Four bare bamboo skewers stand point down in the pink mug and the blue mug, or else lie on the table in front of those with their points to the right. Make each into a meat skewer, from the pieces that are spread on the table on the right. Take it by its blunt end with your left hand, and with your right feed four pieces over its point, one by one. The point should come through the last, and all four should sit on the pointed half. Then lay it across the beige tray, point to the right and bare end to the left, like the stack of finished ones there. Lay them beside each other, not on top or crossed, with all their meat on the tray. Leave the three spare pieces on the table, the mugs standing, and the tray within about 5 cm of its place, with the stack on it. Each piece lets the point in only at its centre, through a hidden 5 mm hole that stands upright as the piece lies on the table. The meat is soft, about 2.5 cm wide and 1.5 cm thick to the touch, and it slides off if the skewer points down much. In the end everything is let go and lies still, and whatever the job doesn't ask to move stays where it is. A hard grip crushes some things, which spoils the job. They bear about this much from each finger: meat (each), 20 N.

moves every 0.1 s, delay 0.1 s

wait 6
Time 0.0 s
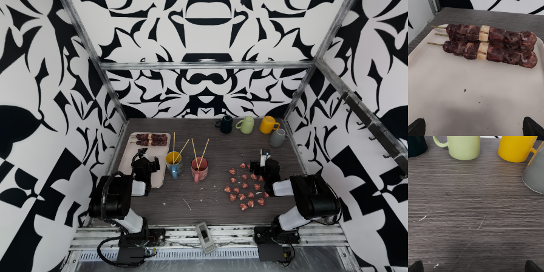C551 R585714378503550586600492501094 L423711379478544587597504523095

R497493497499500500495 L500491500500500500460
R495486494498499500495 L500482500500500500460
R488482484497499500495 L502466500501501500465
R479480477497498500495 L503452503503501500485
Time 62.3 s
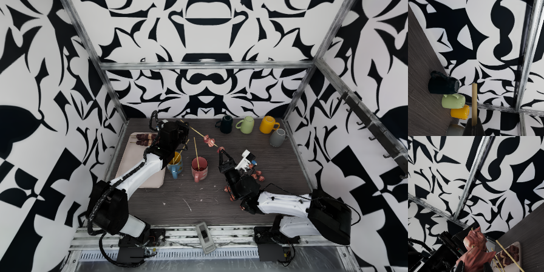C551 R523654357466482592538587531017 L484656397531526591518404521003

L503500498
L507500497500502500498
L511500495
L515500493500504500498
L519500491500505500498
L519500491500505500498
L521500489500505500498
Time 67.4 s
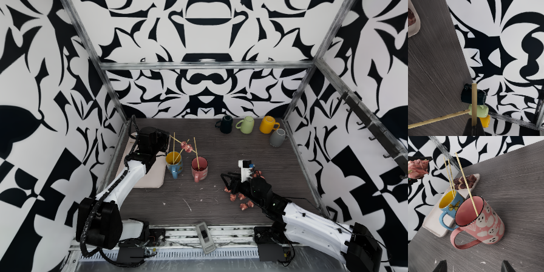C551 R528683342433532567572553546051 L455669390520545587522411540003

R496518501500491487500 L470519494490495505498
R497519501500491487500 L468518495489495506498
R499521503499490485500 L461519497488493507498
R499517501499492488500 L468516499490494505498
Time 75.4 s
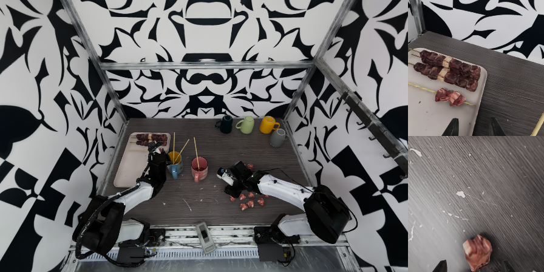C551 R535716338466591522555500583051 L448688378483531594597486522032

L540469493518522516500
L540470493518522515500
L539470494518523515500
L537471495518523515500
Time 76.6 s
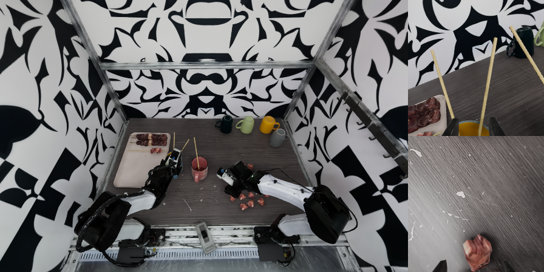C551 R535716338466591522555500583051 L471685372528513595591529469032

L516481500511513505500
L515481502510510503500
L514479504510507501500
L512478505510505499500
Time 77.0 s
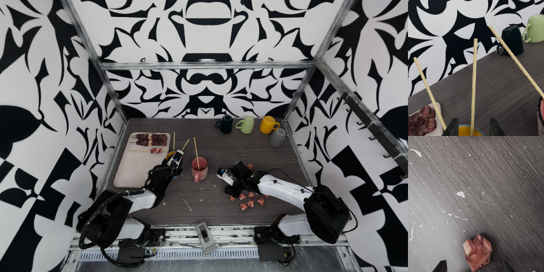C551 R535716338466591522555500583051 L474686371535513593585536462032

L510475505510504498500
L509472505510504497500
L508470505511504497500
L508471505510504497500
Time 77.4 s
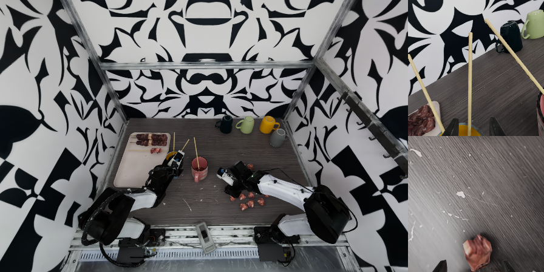C551 R535716338466591522555500583051 L474688372536515592585537462032

L508471504510504497500
L506475503509503497500
L504482502507502497500
L502489501504501498500
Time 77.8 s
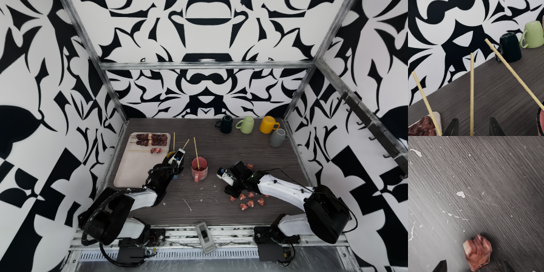C551 R535716338466591522555500583051 L476683373538508592584538461032

L501494501
hold
hold
L499502500
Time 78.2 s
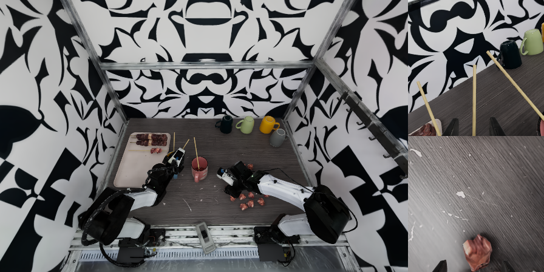C551 R535716338466591522555500583051 L477680373540505592584538462032

L499502500
L499502500
L500502499
L500502499
L499502500
L499502500
L499502500
L500502499
L499502500
L499502500
L499502500
hold
L500502499
R500505501500500500495 L502502505
R500509502500500500495 L504502511
R500514502500501499495 L506502517
R500516502500501499495 L508500519501500501500
R500513502500500499495 L505498514
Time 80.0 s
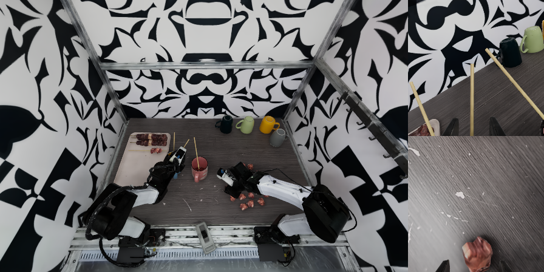C551 R535718338466591523555500583045 L478682376539507592584538461032

R500512503500500499495 L504496512503500500500
R500510504500500500495 L504495512503500499500
R500510503 L504494512504500499500
R501510502 L504493511504500499500
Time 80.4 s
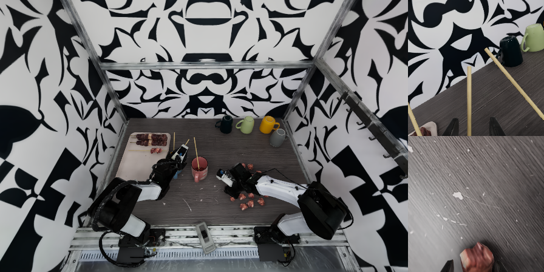C551 R535721339466591523555500583038 L480683380539508592584538461032

R501508502 L503493510504500499500
R501508501 L503493510503500499500
R502507500 L503493511503500499500
R502506501 L503494511503500500500
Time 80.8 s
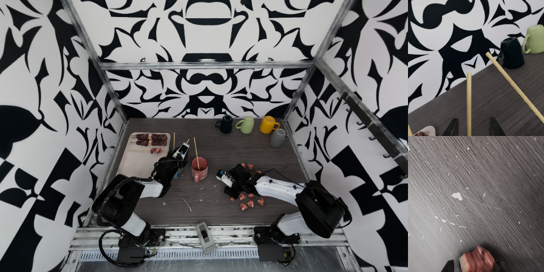C551 R535722339465591523555500583038 L481682382539507592584538461032

R502505501 L502496508
R502505500 L502497505
R502505500 L501497504
R502504500 L501496504
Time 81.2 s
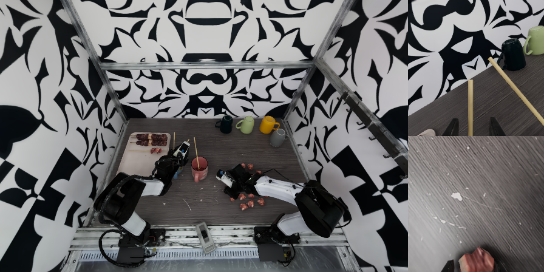C551 R535723339465591523555500583038 L481682383539507592584538461032

R501503500 L501496503
L501496503
L500497502
L500497502
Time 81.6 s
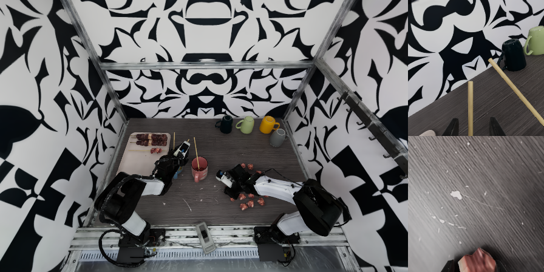C551 R535723339466591522555500584038 L481682384539506592584539462032

L500497501
L501498500
hold
hold
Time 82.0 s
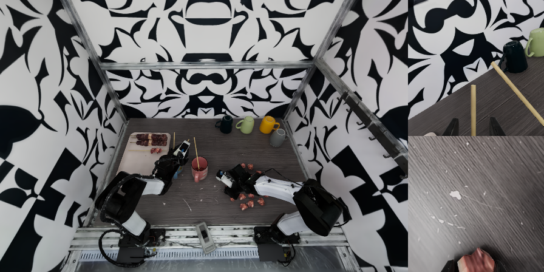C551 R535724339466591522555500584038 L481681384539504592584539462032

hold
hold
R501500500500500499495 L500501500500501500468
R500500500500500499495 L500501500500500500468
R500500500500500500495 L500501500500500500488
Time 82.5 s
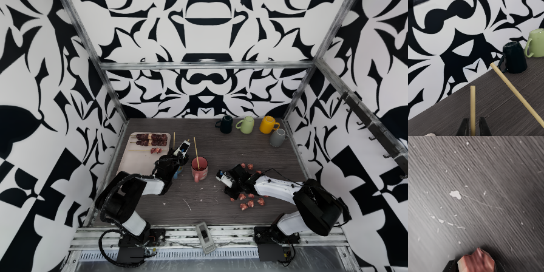C551 R535724339466591522555500584034 L481681384540504592584539462003

R500499500500500500495
R500499500500500500495
R500499500500500500495
R500499500500501500495
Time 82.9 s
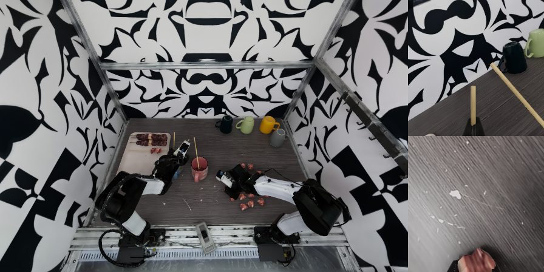C551 R535724339466591522555500584028 L481681384540504592584539462003

R500499500500500500495
R500499500500500500495
R500499500500500500495
R500499500500500500495
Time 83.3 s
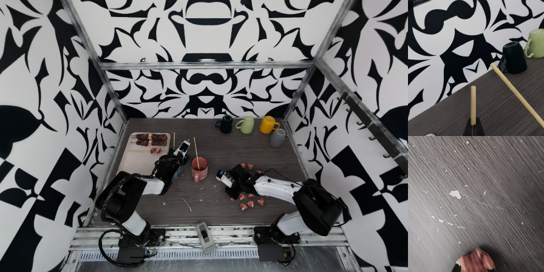C551 R535724339466591522555500584021 L481681384540504592584539462003

R500499500500500500495
R500499500500500500495
R500499500500500500495
R500499500500500500495
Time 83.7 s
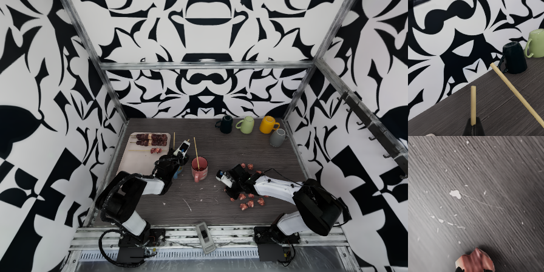C551 R535724339466591522555500584017 L481681384540504592584539462003

R500499501501500500495
R500499501501500500508 L503492502
L507484503
L511472506
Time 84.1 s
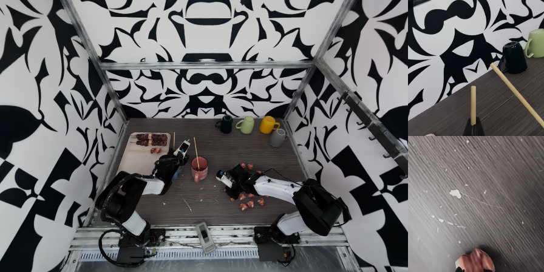C551 R535724339466592522555500584017 L481681384540505592584539462003

L514460507
L516454507
L516457507
L514465506497499501498
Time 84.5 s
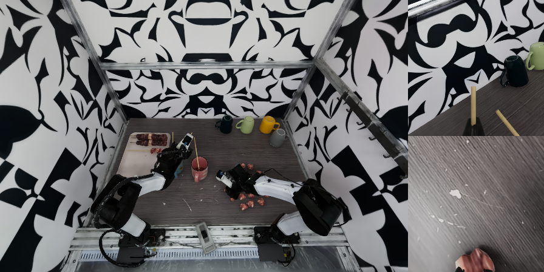C551 R535724339466592522555500584017 L486669388540501592584539462003

L512469506496499501498
L510473504496499501498
L508474503497499501498
L506478501
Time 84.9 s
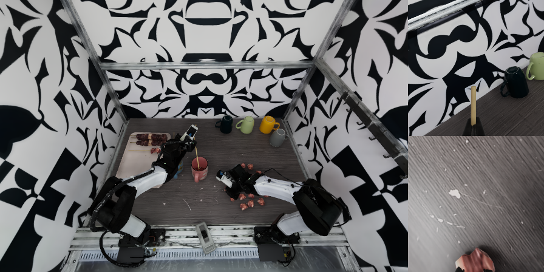C551 R535724339466592522555500584017 L492659391540503592584539462003

L504480499
R500492500500501501500 L502482498498499497498
R500484500 L502482498497499494498
R499475501501504506500 L502481498495498488498
